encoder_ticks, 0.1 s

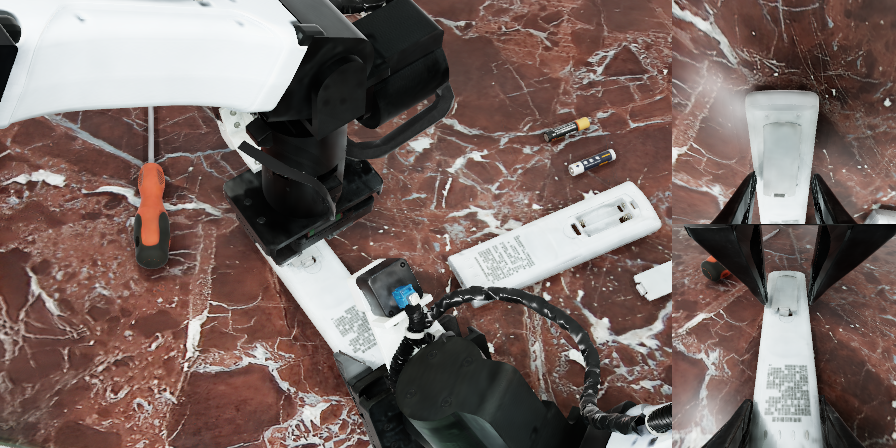R joints 72 99 22 41 22 16, 168 20 19, 58 60 -55, 71 -70 -2, 49. L joints -42 105 70 -55 -2 -88, 242 93 40, 1 5 -100, 72 -70 -2, 41. Camera -107 -4 700, 49 10 -87, 19 -98 0
2865,3176,2298,2520,2296,2235,49,1575,3246,2849,1419,2021,1048,41

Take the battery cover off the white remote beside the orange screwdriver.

2865,3176,2298,2520,2296,2235,7,1574,3248,2840,1431,2021,1050,40
